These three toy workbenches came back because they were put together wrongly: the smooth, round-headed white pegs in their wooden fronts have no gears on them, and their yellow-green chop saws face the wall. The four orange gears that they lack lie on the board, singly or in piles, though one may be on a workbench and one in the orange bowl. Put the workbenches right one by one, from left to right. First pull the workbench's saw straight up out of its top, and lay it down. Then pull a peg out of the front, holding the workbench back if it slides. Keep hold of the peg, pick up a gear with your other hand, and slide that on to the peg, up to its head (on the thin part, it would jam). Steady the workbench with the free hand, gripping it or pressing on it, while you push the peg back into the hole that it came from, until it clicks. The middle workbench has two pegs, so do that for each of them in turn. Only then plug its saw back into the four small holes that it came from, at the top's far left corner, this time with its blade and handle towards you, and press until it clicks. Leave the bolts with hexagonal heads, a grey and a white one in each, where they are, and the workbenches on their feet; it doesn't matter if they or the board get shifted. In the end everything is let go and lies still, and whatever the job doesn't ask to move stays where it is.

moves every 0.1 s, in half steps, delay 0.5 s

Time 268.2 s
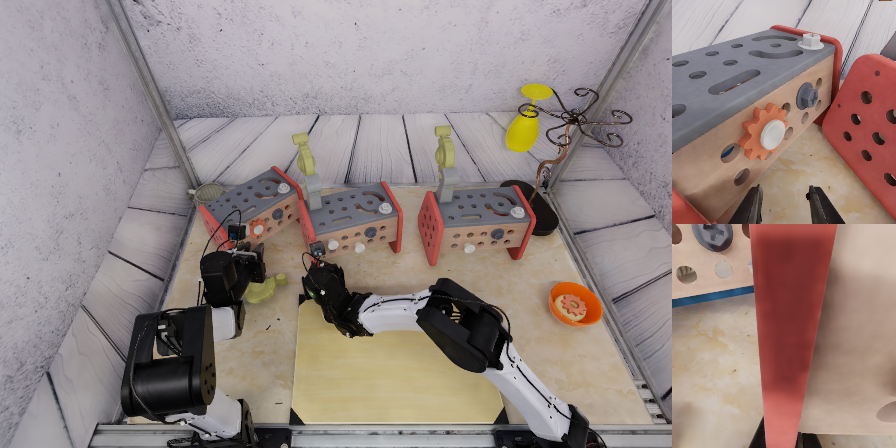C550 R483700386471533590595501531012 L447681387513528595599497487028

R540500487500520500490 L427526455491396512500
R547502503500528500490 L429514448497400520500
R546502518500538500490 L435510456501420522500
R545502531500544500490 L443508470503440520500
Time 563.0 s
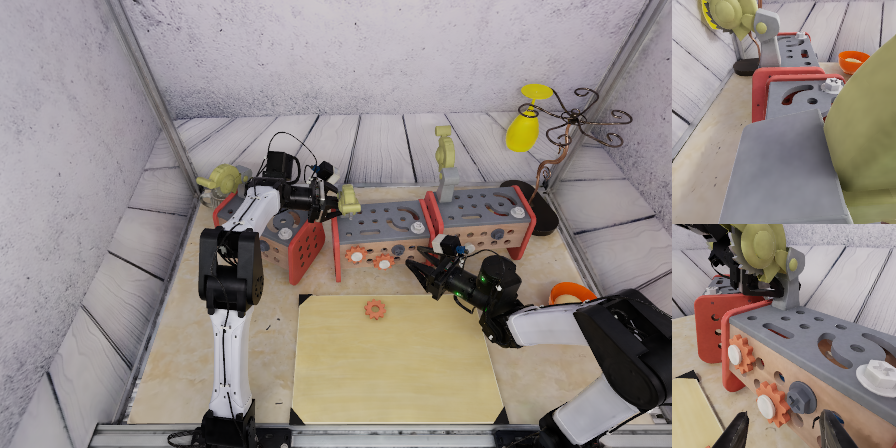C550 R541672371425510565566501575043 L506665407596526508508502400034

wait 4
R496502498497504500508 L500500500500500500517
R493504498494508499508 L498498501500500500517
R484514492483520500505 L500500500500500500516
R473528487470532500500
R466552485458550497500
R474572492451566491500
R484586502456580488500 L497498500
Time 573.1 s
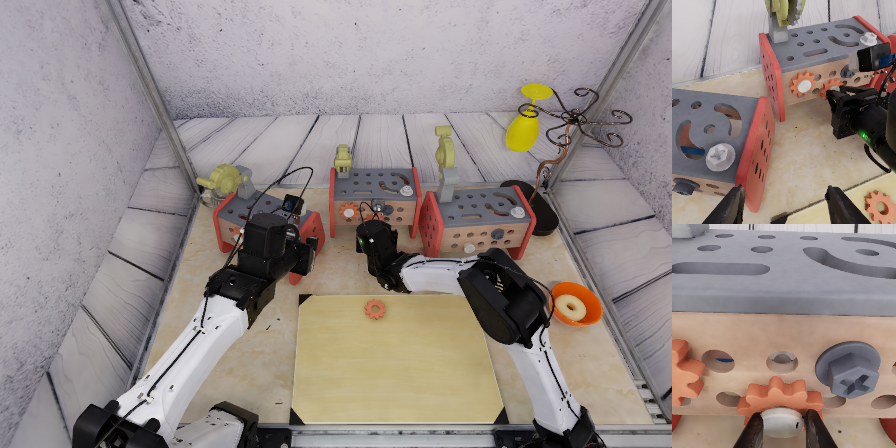C550 R523690413501532595600501499025 L482654371528551581594500467050

R513498565
R527498550
R540500540
R547500527
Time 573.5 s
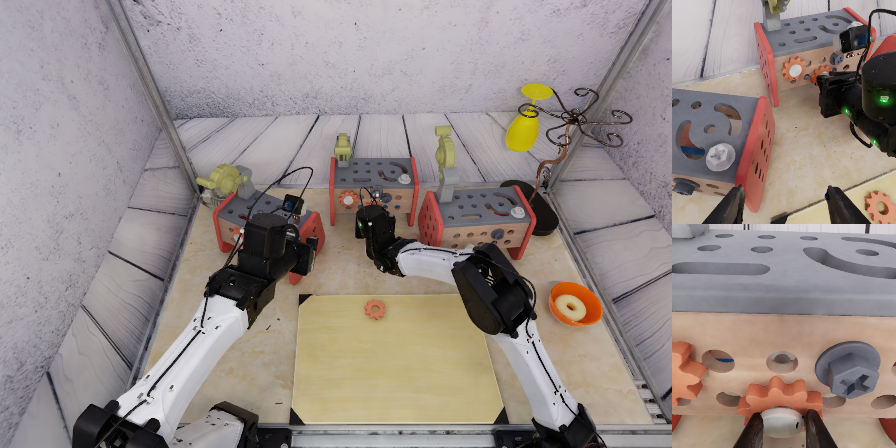C550 R523690425501533595600501498025 L482654371528551581594500467050

R553500521499500496490
R554500515
R553500511
R550500507499504496490
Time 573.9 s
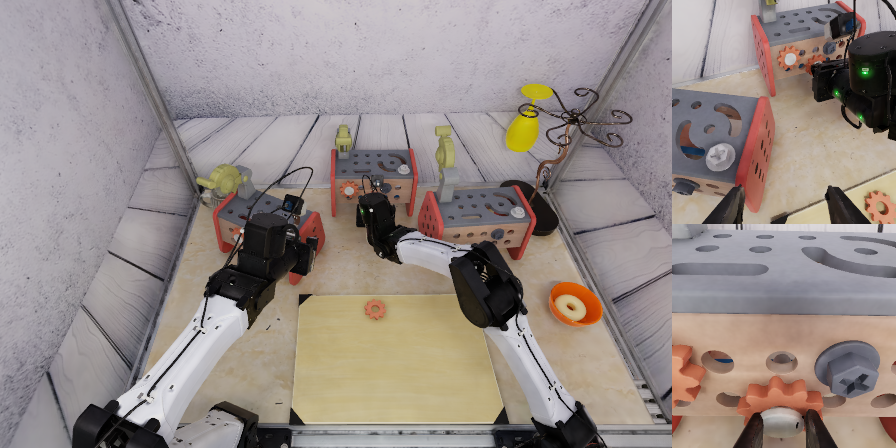C550 R524690434500533594600502500025 L482654371528551581594500467050

R550500507498504494490
R549500506497504492490
R549500506497504492490
R549500506497506492490
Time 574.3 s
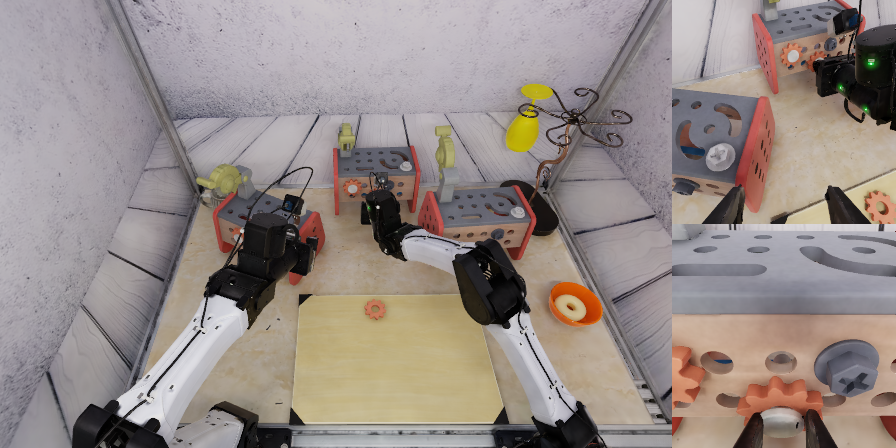C550 R526690436497533595600503502025 L482654371528551581594500467050

R546500505494506492490
R544500505495506494490
R536500505495506494490
R531500505498508494490
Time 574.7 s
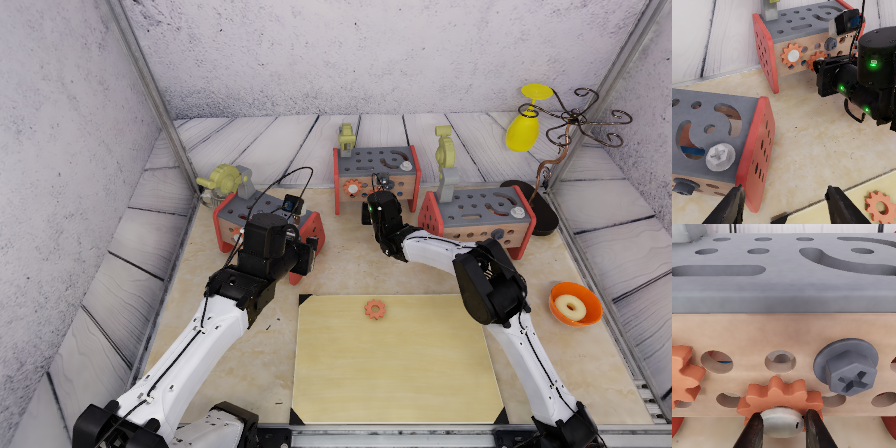C550 R526690436496531595600504503025 L482654371528551581594500467050

R521500505499506496490
R516500505500506497490
R515500504500506500490
R515500504500506500490
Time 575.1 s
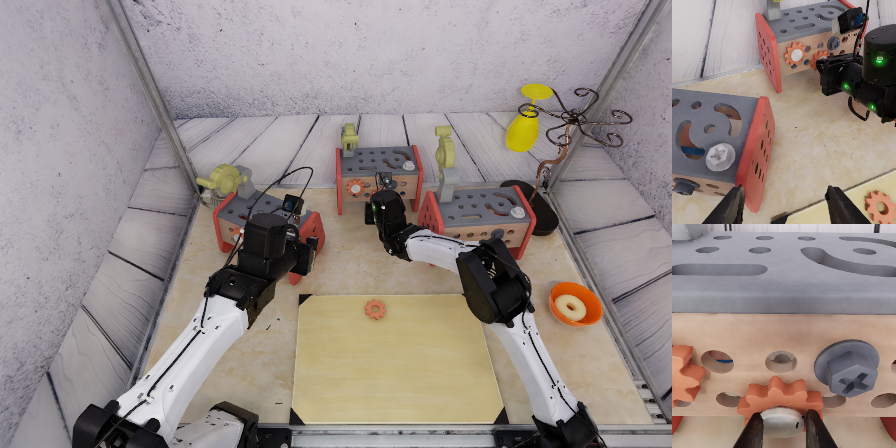C550 R529690436496532595600502504025 L482654371528551581594500467050

R515500504500506500490
R514500502500506500490
R512500503
R510500503
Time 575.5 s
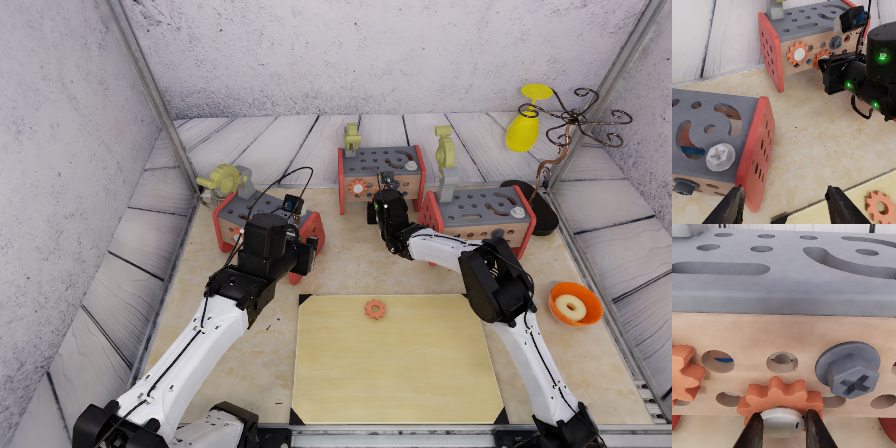C550 R530690436496533594600501504025 L482654371528551581594500467050

R507500502
hold
hold
R492500499
R485500496
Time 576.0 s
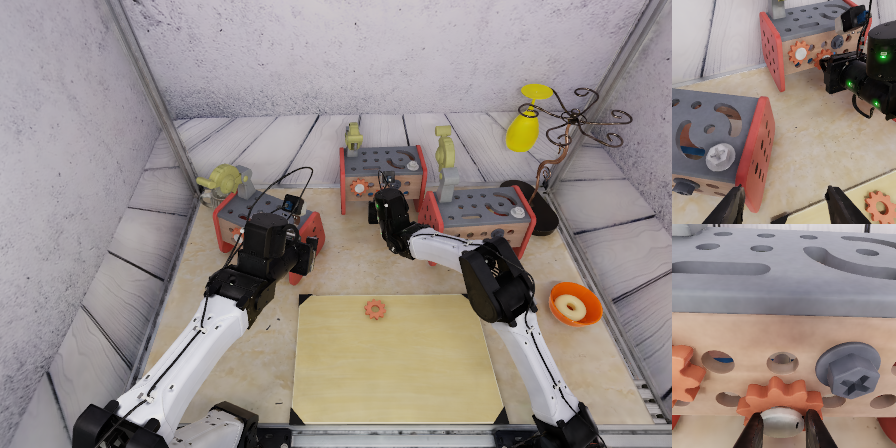C550 R531690436498534594600500503025 L482654371528551581594500467050

R482500496
R482502496
R484500495501496502521
R485500496501496502521
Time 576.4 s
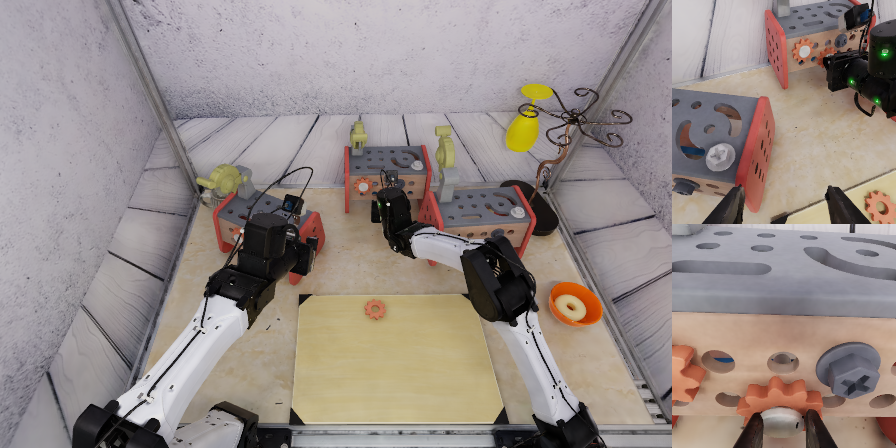C550 R534690437501534594600499499025 L482654371528551581594500467050

R485500496501494502516
R472500493501488504500
R475500493501488504500
R478500494500488503500
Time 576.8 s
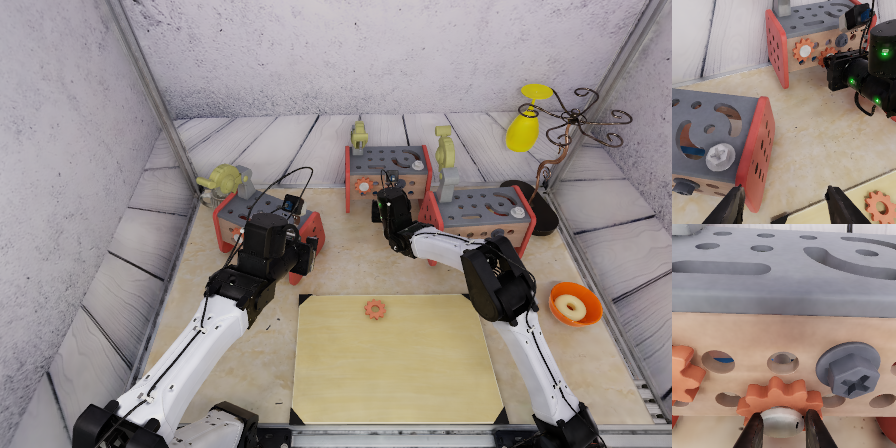C550 R534690437502533594600499498029 L482654371528551581594500467050

R479498485500488503500
R481496477500488503500
R481490457498490501500
R478470444502490503500
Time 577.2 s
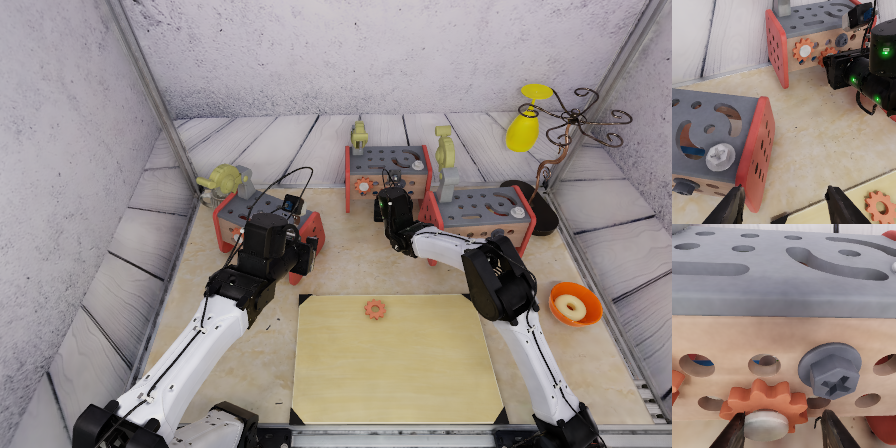C550 R536690438504533594600499496045 L482654371528551581594500467050

R470426430509488508500
R457390422512484513500
R460352413516482515500
R460336403515478516500
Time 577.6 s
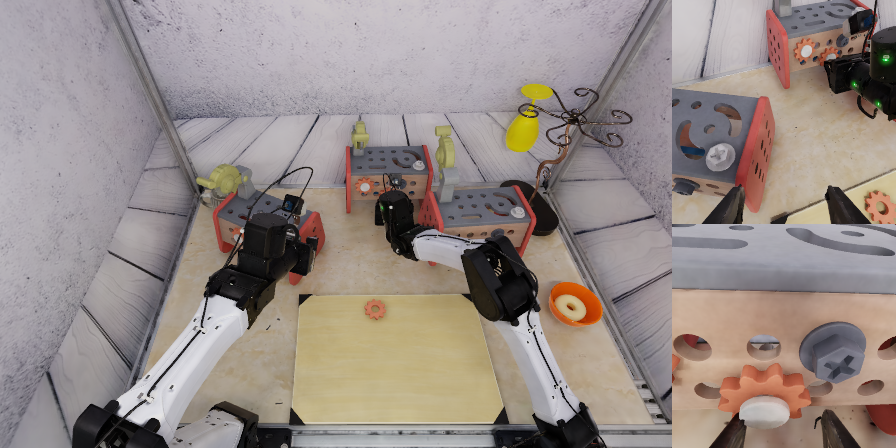C550 R539695435506536593600496495045 L482654371528551581594500467050

R478344389512476513506
R497364385508476511506
R521406380503476508500
R535438379499476506500
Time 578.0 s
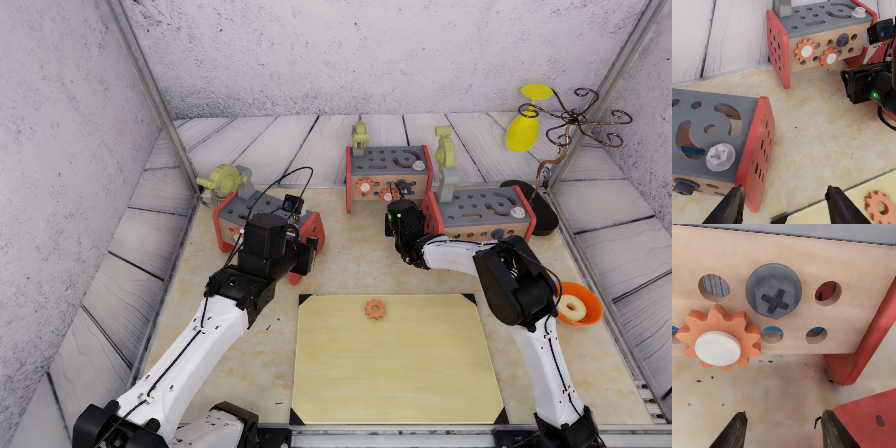C550 R545689424510538592599494492045 L482654371528551581594500467050

R547484385498474504500
R557510395498472504500
R556544411500470503500
R547558423504468505500
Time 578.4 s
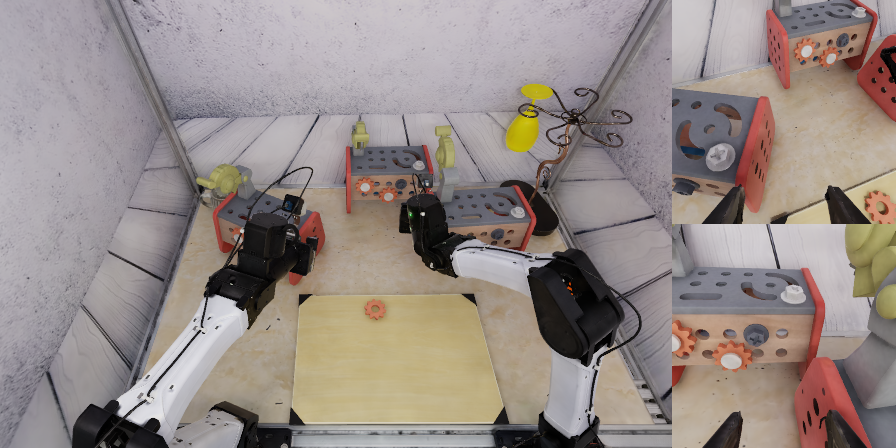C550 R551668409507533594600498493051 L482654371528551581594500467050

R531568437509464506500
R521570445513462508500
R499548471517462510500
R481524492522462509500
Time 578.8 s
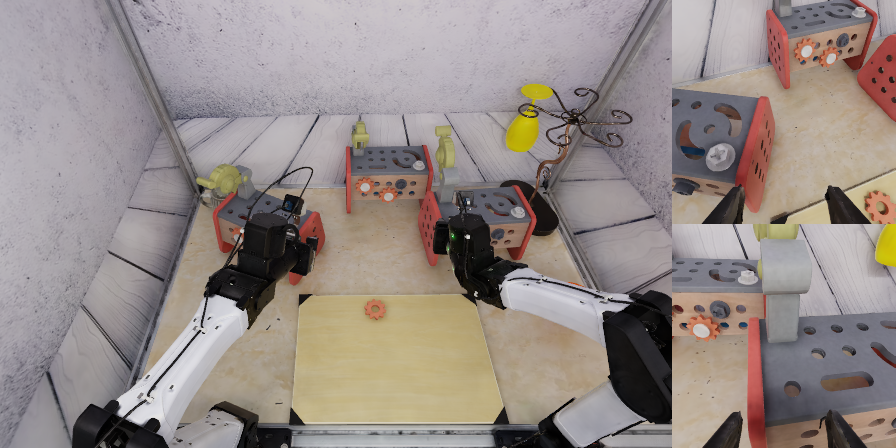C550 R569668390508536593600498492051 L482654371528551581594500467050

R454492529524462509500
R440486547520464507500
R435478553518466507500
R435470556518470507500
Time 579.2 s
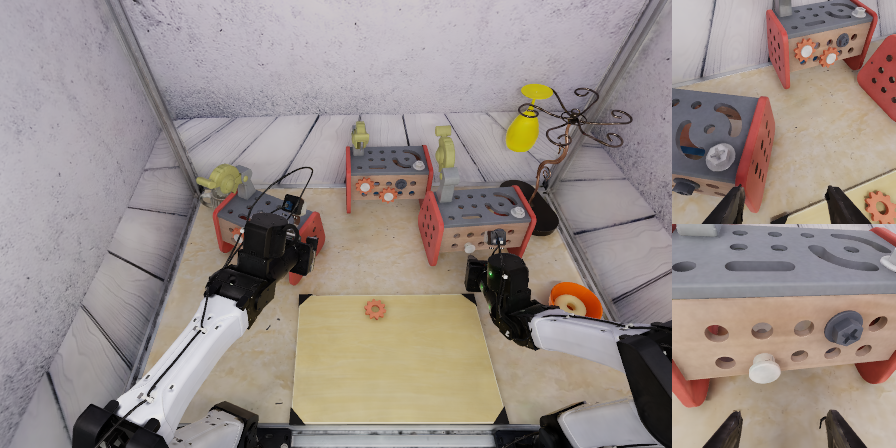C550 R587687377509542590600496492051 L482654371528551581594500467050

R439462545518472507500
R438468531515472504500
R442474519512472503500
R442478516510474503500
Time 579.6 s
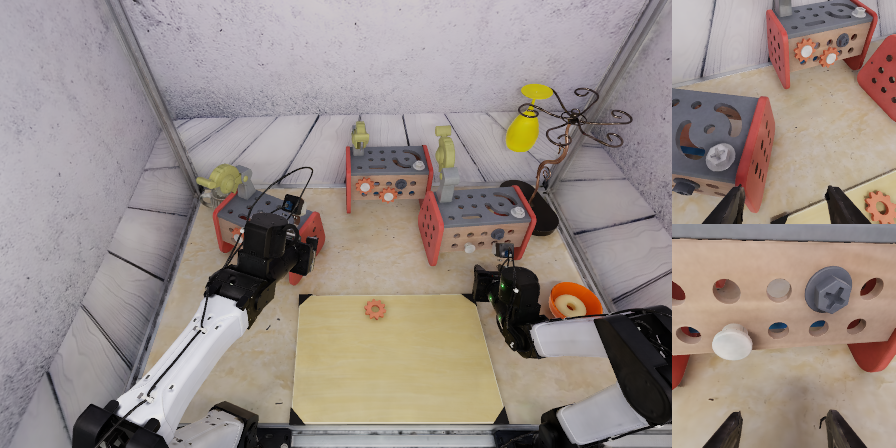C550 R591694379505540591600498496051 L482654371528551581594500467050

R444478515510474503500
R444478515510474503500
R451482511508476504500
R458488507505480504500
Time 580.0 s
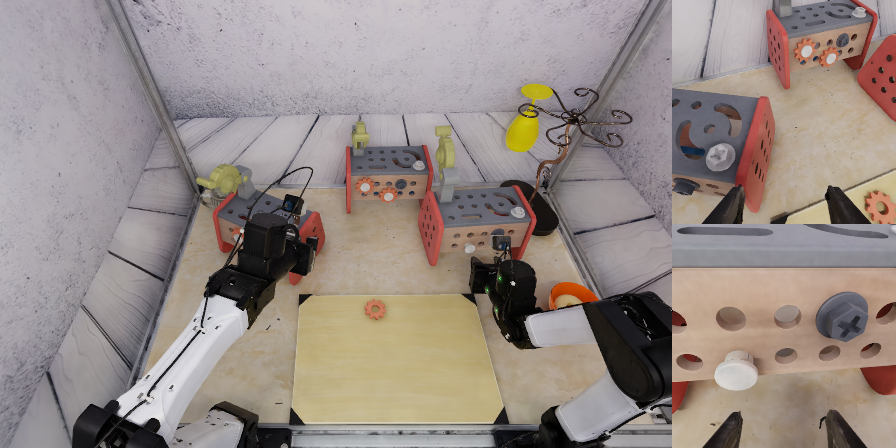C550 R590692383504537593600499496051 L482654371528551581594500467050

R468494501502486503500
R483498500501492502500
R494502499
hold
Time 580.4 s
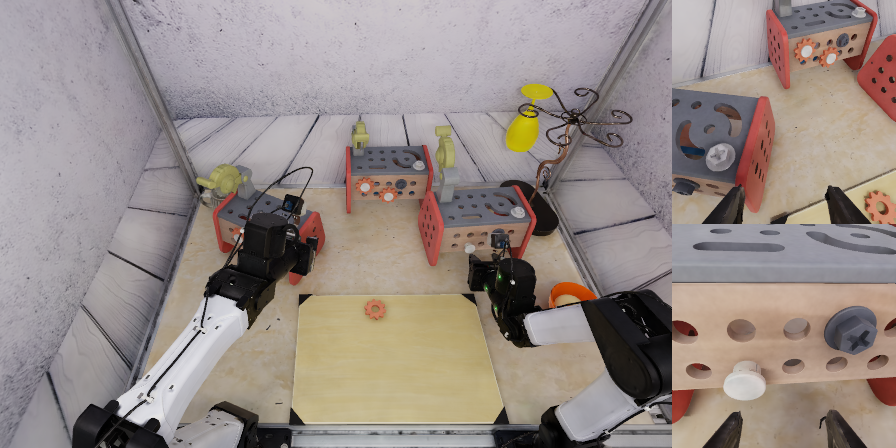C550 R588690384501535594600499500051 L482654371528551581594500467050

R502502499
R504502499
R504502499
R504502499
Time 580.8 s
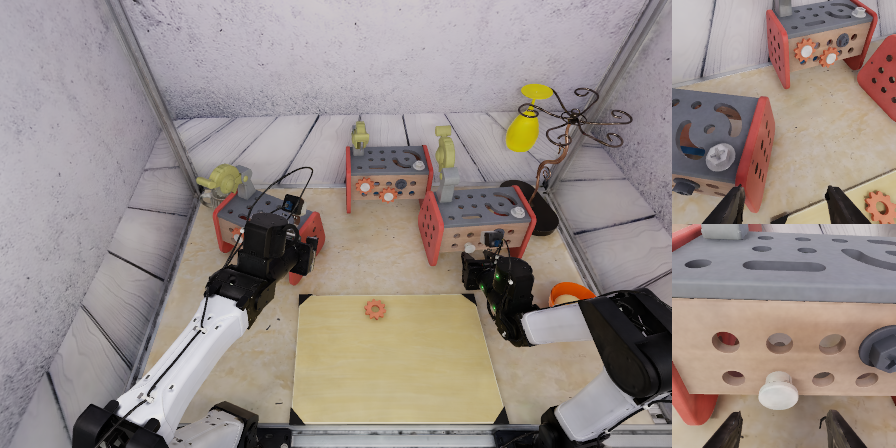C550 R583689385493532594600500508051 L482654371528551581594500467050

R504502499
hold
R501502502
hold
R499504508
R498504517
R497502522
R497500522
R499498518
R501500514
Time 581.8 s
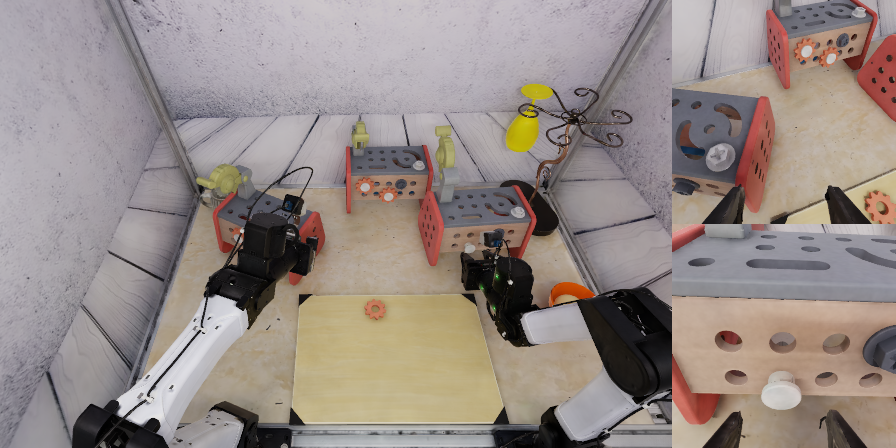C550 R583689385493533594600500508051 L482654371528551581594500467050

R502500509
R499500506
hold
R500496503
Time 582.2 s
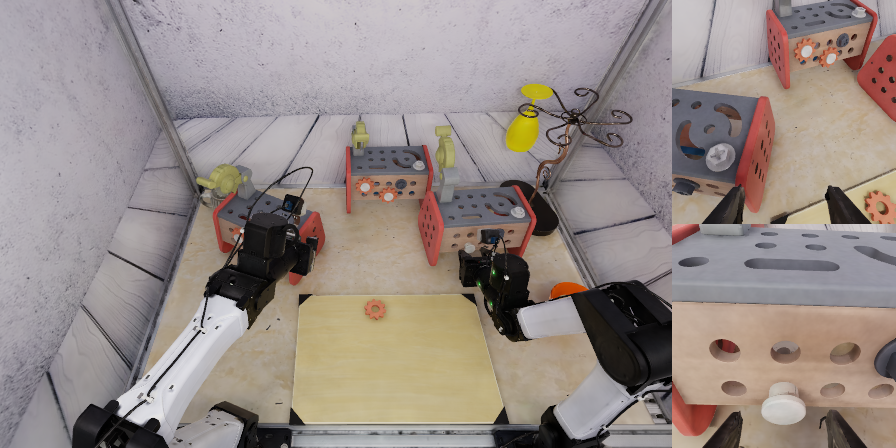C550 R583690388493533594600500508051 L482654371528551581594500467050

R500496503
R500496503
hold
hold
